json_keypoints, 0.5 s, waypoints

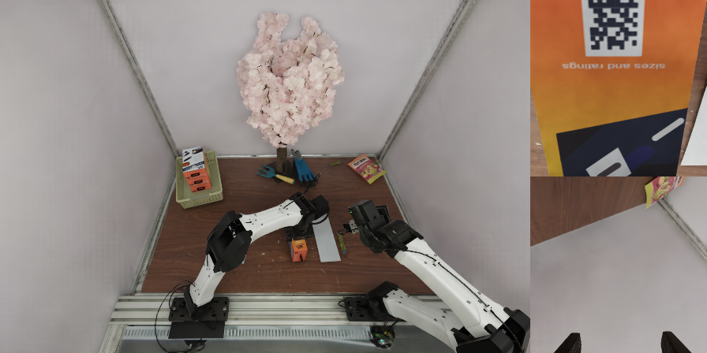R 243 -336 227, 61 -62 -49, 76 29 58, 59. L 234 -46 85, 8 -1 -100, 14 -99 2, 50. Camera -120 59 887, 64 2 -77, 0 -100 -2
{"right": {"points": [169.7, -261.9, 286.0, 213.5, -347.4, 203.9, 273.5, -324.4, 250.1]}, "left": {"points": [224.7, -45.2, 204.4, 238.7, -81.1, 85.4, 229.1, -11.8, 84.0]}}

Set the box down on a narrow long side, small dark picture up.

{"right": {"points": [169.8, -261.7, 286.1, 213.6, -347.7, 204.4, 273.9, -324.3, 251.2]}, "left": {"points": [227.9, -42.1, 200.5, 250.1, -92.1, 80.8, 235.4, 14.9, 82.1]}}
